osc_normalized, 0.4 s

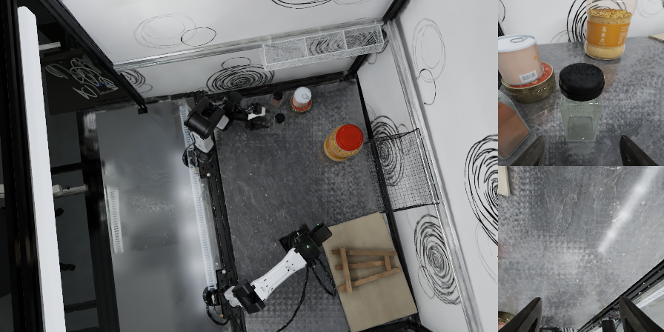R 299 -106 172, -8 19 -98, -93 -36 1, 69. L 301 407 67, 93 -27 -26, -28 -96 1, 68. Camera 139 -16 1537, 3 15 -99, 98 -18 0

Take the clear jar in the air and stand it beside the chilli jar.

done
